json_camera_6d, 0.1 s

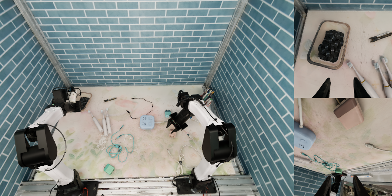R 133 180 835, -47 68 57, 59 72 -38, 36. L -443 49 939, -1 -3 100, 100 -3 1, 38. Camera 881, 0 -65 -76
{"right": {"position": [0.133, 0.180, 0.835], "rotation": [0.662, -0.156, 0.733, 0.586, 0.718, -0.376], "gripper": 0.036}, "left": {"position": [-0.443, 0.049, 0.939], "rotation": [-0.025, -0.999, -0.030, 1.000, -0.025, 0.011], "gripper": 0.038}}

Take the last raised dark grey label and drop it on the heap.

{"right": {"position": [0.133, 0.180, 0.835], "rotation": [0.662, -0.155, 0.733, 0.586, 0.717, -0.378], "gripper": 0.036}, "left": {"position": [-0.443, 0.038, 0.928], "rotation": [-0.029, -0.997, -0.068, 0.999, -0.031, 0.029], "gripper": 0.038}}
